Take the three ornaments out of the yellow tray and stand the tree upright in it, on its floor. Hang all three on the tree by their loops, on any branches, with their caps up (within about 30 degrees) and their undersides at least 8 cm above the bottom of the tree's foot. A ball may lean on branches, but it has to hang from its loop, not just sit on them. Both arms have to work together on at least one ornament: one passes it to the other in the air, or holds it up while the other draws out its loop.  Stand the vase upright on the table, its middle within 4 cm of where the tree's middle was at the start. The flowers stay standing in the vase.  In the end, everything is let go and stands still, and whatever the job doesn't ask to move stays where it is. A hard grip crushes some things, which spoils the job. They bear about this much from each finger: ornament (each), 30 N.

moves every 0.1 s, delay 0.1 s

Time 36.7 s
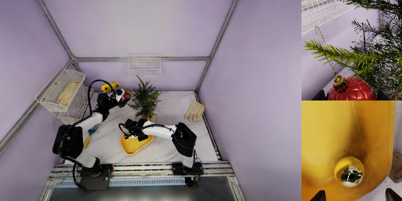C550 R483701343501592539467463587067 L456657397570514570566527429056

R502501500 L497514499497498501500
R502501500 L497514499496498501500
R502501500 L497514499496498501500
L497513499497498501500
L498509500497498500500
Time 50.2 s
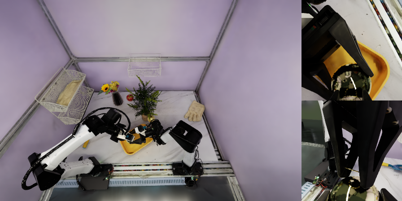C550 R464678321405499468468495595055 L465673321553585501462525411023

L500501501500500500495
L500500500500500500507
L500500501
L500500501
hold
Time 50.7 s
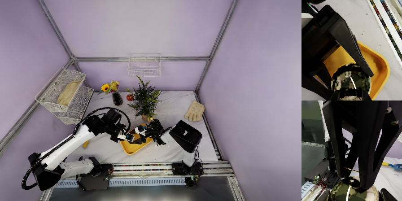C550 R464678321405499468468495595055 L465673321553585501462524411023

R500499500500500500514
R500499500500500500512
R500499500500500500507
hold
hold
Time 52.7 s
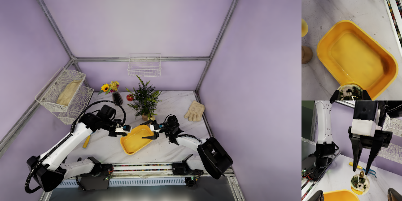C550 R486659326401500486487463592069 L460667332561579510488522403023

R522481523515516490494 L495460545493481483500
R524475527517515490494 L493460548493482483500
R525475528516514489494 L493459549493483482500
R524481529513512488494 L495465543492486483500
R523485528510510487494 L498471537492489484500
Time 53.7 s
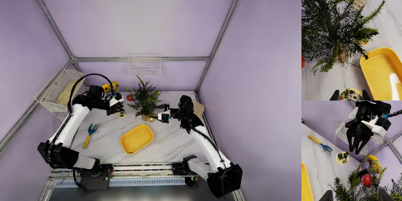C550 R502634347403515518501428569048 L455649363575562524527504404023

R515495524504504491494 L509493530493494491500
R512502519502503490494 L505492519496496493500
R510506518500502489494 L503490509499498494500
R509506520500502489494 L502489505500499495500
R509507518500502491500 L502491505501499496500
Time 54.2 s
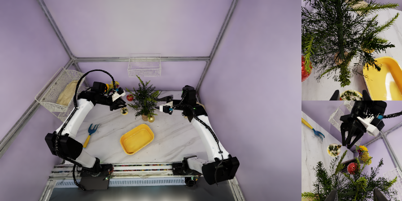C550 R506628357406523524496421561037 L457650369577560523532495405023

R508510513499501492500 L501492505501499496500
R507510511498501493500 L501492505501500497500
R506508508498501495500 L501493504
R504509507498500493500 L501495503
R502509507499498491500
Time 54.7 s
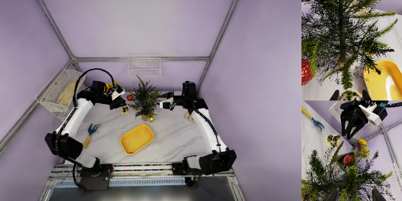C550 R508628361408529526491420559036 L458647370578557524532496405023

R500509510500498489500 L500503501
R500512509499497487500 L500502501
R501514505498498489500
R500514501496498492500
R501515497495499495500
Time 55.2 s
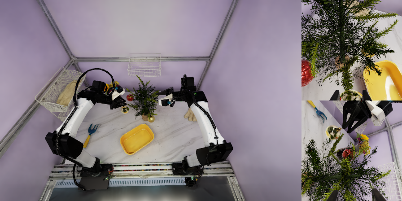C550 R508627365411537526482418554036 L458648370579557524532495405023

R500512497495499497500
R499510499495499498500
R499509499496499499500
R499507500496500499500
R500504500
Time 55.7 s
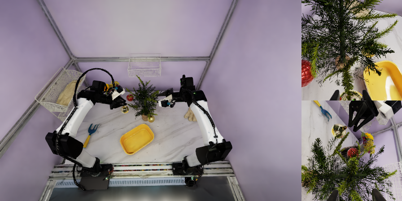C550 R508629364412541524479420556036 L458647370579557524532495405023

R500503500
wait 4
L503504501
L506506503499501500500
L508509504498502501500
L508512505497502501500
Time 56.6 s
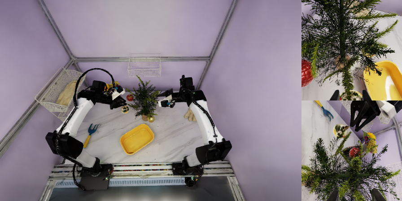C550 R508630364412541524478421558036 L458649371578558523532494405023

L509511503497502501500
L509509501498502501500
L509508500498502501500
L509509501498502501500
L509510502498502501500
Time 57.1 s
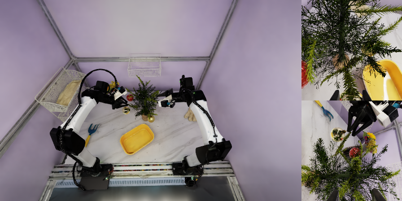C550 R508630364412541524478421558036 L460653372578559519531490405023

L509510502498502501500
L508507501
L507506501
L507506501
L508508501
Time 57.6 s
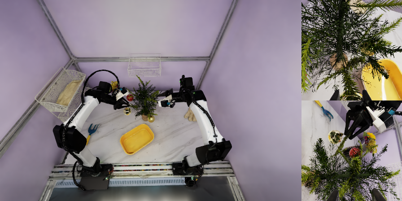C550 R508630364412541524478421558036 L461655373578560517529488405023

L508511501
L507513500
L505511500
L504509500
L504509499
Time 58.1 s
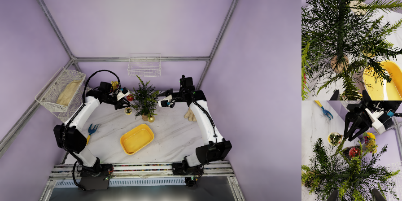C550 R508630364412541524478421558036 L463656374579559517529489405023

L504509499
L504509499
L502507499
L501505500
L500503500
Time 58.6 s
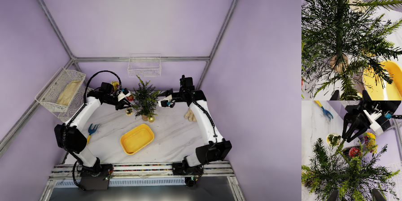C550 R508630364412541524478421558036 L463658374578560517529489405023

hold
hold
hold
hold
L500500499499500500514
L500500499499500500510
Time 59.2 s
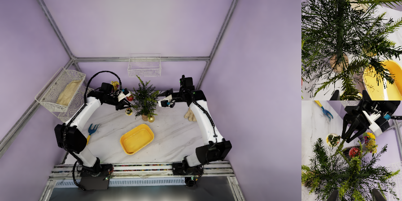C550 R508630364412541524478421558036 L463659374578560517529489405027

L500500500499500500505
hold
hold
hold
L500498499
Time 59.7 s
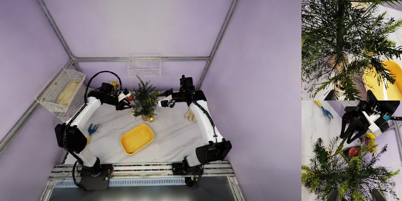C550 R508630364412541524478421558036 L463659374578560516529488405033

L500497499
L499496499
L494488498
L488480496
L481470494
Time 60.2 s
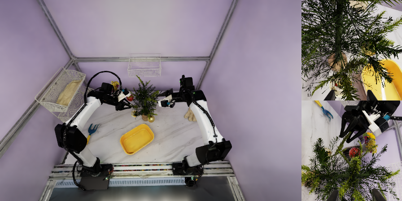C550 R508630364412541524478421558036 L463657373578561515529487405033

L476466491
L480475491
L489488491
L496499492498503499500
L498500495
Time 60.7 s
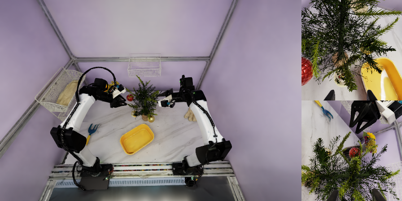C550 R508630364412541524478421558036 L457649372577561517530488405033

L498498498
L499497499501502498500
L498497500
L499497501
L499498501
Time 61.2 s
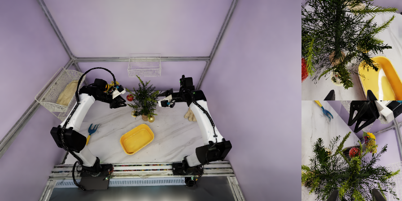C550 R508630364412541524478421558036 L457649371578561515528487405033

hold
hold
hold
hold
R493502502 L492499505501495500512
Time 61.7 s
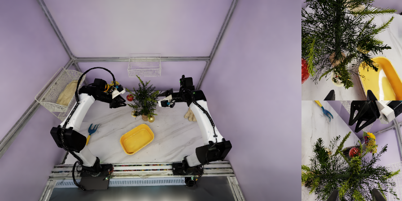C550 R508630364412541524478421558036 L457648371579560515528488405033

R486505504 L484499510502490501512
R481507506 L480499512503488501522
R479506509 L481499510503489502515
R481506511 L483496508504490503523
R481506513 L484495507504490503515
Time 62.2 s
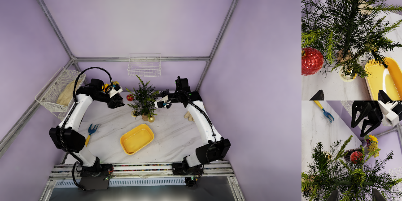C550 R502633364412542522477422558036 L452649374577560522536488407063

R482507512 L483496507504489503523
R482507512 L482497507503488503516
R482507511 L475497510504485503511
R482507511 L470496514506481503500
R488504509 L476497511505485503500
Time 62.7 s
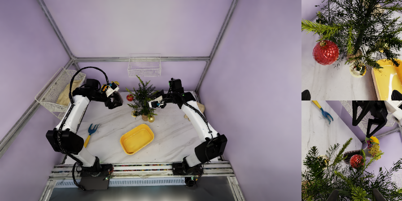C550 R494636367412542522477422558036 L444649378572560534549491413091

R494501508 L486495507505490503500
R498499506502502500463 L494495504504494502500
R499499504502502500463 L496497502503496502500
R499499503501501500486 L497497500502496502500
R499500503 L497497500502496502500
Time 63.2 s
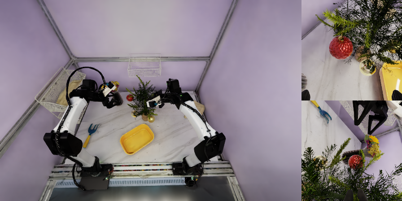C550 R493637368412542523478422558004 L441649380569560540554493416091

R499500502 L498497499502497501500
R499500502 L499498499
R499490502
R499480502
R500471501
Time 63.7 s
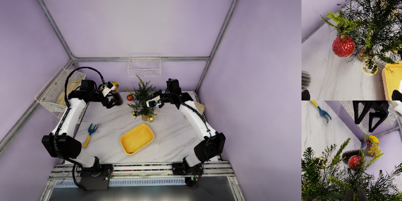C550 R492637369412543523478423559004 L440647380567560544557496418091

R501462497
R503455488504500501496
R502448481506499503496
R500443478508497505496
R499443479510496506496
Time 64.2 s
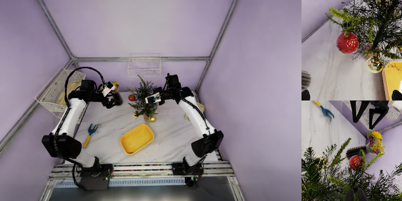C550 R493632368416549523476428565004 L440648380567560544557496418091

R499446482510496506496
R499452487510497506496
R498457491509497505496
R498461493509497505496
R498462493510496505496
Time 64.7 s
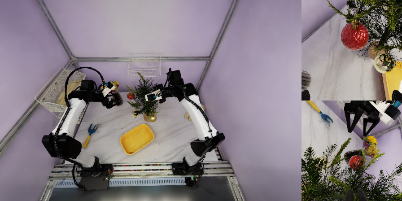C550 R493622365416549523476428566004 L440648380567560544557496418091

R499463492510496506496
R499462491511496506496
R499461491511496506496
R498462492511496507496
R498465492511496507496
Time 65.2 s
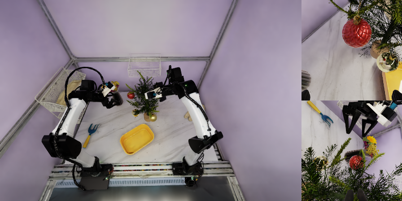C550 R494619364416549523476429566004 L440648380567560544557496418091

R498469493511496506496
R498470493511496506496
R498469493512496507496
R498469493512496507496
R498470494512496507496
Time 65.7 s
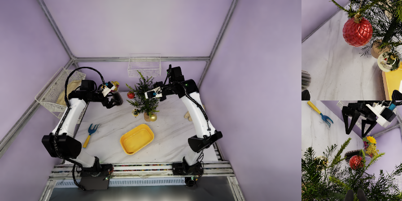C550 R494618364416549523476429566004 L440648380567560544557496418091

R498472493511496506496
R498477493509496505496
R500484493506497503496
R501492495503498502496
R501497497
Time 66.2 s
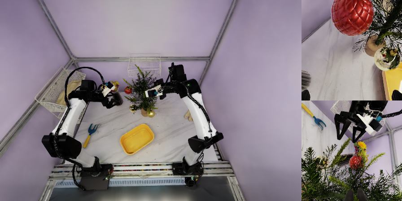C550 R493611363413543524478422559004 L440648380567560544557496418091

hold
R500503502
R500504503
R500504503
R501504503
R500504503
R500504503
R500504503
R500504503
R500504502
R500504502
R500503502
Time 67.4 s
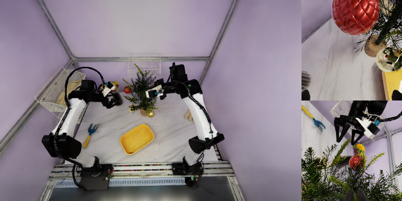C550 R493610362412542523478422558004 L440648380567560543557496418091

R501501502
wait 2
R500500495499503500496 L499506506503493501500
R500499489498506500496 L498511511506486501500
R501498481498508500496 L495512517509479501500
R501492474498509501496 L494500522516476501500
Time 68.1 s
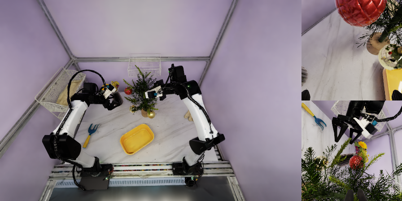C550 R493614361414544525478424561004 L440657380563562546563492423091

R502488472500509502496 L492491529521474501500
R502488474501509503496 L490489532522473501500
R502491478501510503496 L490490534522472500500
R501494481501511502496 L489490534522471499500
R501495480500512502496 L488488533523471498500
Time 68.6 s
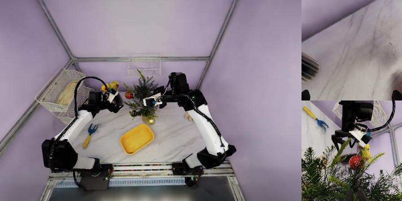C550 R493612349416544531483424562004 L439665385549558566579502439091

R501495479500513502496 L486484533524470498500
R502494477501515502496 L486481533525470497500
R503492477501516502496 L485481532525470497500
R504492474502518502496 L485484531523471497500
R505492473501521503496 L485489530521471497500
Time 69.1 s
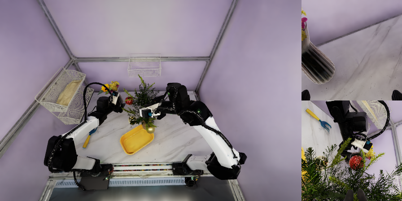C550 R491612334419545538487424564004 L438671393524544586594512467091

R507494483501520503496 L485487524518476497500
R508495486501523503496 L485486521518476496500
R509496485501525502496 L485485520519475496500
R509498491501524501496 L488486517517479496500
R512499489500525501496 L488491516516477497500
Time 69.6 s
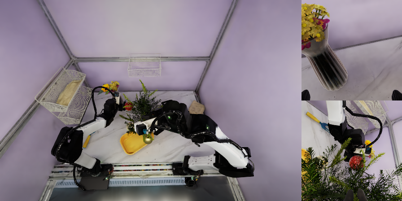C550 R489611318422544545493423563004 L437675400505534594598515489091

R515498488500527501496 L485491517517475497500
R515497486502528500496 L486493519518472496500
R514496489502527501496 L485492519519471496500
R515497504503526501496 L486481515518477495500
R517499515504523500496 L486474515520476495500
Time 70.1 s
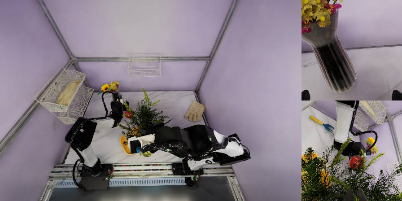C550 R487611303428544553504425567004 L435685406480525595597518516091

R518499521505519499496 L486474514521475494500
R517497520506515498496 L490478512518479495500
R514497517506512498496 L489486508515480495500
R512497515505511498496 L488485507515480495500
R510498513505510498496 L489483509515480495500
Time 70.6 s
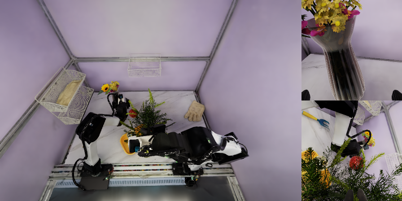C550 R490611306433544560510425566004 L432683410461512591592513537091

R508498511505508498496 L492485505513484495500
R505499508504506498496 L492487503511485496500
R504499506503504499496 L491487503511485496500
R502499503502502499496 L492489505512484496500
L492492504511484496500
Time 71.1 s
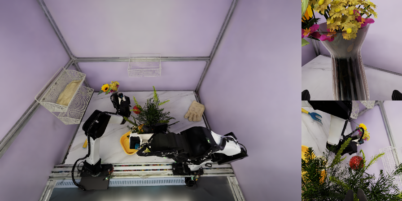C550 R492610308438542566514423562004 L430683414449505586586507551091

L494492501509487497500
L495490498507491497500
L497488497505494498500
L498489497505495498500
L499489498504496498500
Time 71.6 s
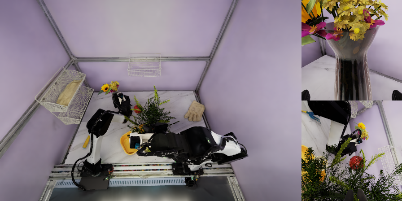C550 R492610309439542567514422562004 L429684414442502582582504557091

L499489498504496498500
L500491499504497498500
L500493499503498499500
L500497500
L500500500
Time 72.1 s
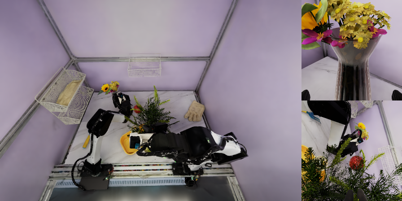C550 R492610309439542567514422562004 L429681414440500580580500560091

hold
L500502501
L500502501
L500502501
L500502501
L500502500
L500502500
L500502500
L500502500
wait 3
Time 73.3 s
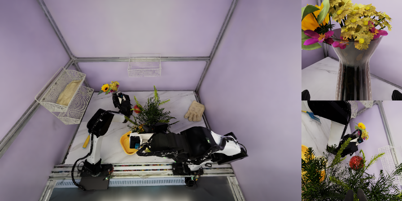C550 R492610309439542567514422562004 L429681414439500579579500561091

hold
L496501508
L493502516
L489503523
L485504526
L480503526
L480502526
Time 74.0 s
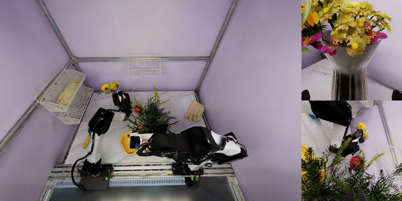C550 R492610309439542567513422562004 L426681421439499579579500561091

L481502526
L482502526
L484503523
L485503521
L490503514
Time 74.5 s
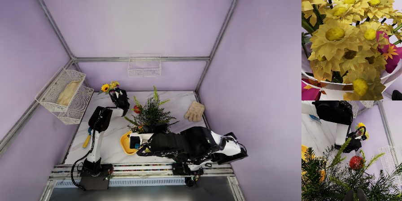C550 R492610308439542567513422562004 L419681429438499579579500562091

L494502509
L497502504499501500460
L498501503500501499460
L498501503500501499472
L498501503500501499480
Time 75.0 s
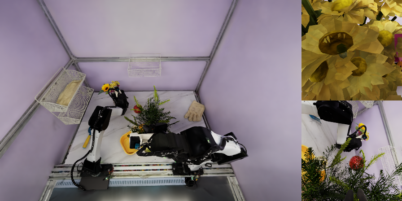C550 R492610308439542567513422562004 L418682431439500579579501561066

L499501503500501499480
L499501502500501499480
L499493502
L499485501
L499478500
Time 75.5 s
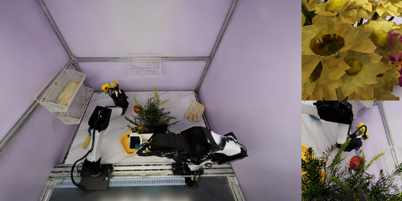C550 R492610308439542567513422562004 L418682432439500579579502561066

L499470499
L499463498
L499455497
L499456495503499500490
L499457494505499500490
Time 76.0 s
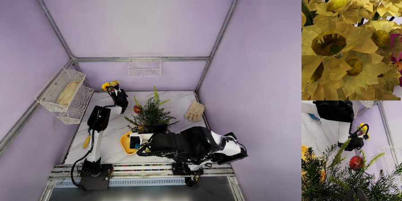C550 R492610308439542567513422562004 L418681433441505580580505559066

L498457494507498499490
L498457494508498499490
L498458494509498499490
L498457494509498499490
L498458494509498498490
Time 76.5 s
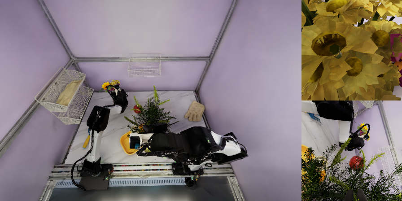C550 R492610308439542567513422562004 L418681433441507581581508558066

L498459495510498498490
L498462495511498497490
L499469497511498497490
L499480498509499497490
L500490500506500498490
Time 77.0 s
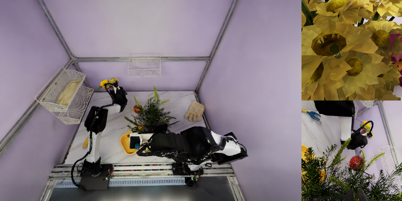C550 R492610308439542567513422562004 L417672432440503580580505560066

L501497501503501499490
L502499502
L502500502
L501502502
L501502502
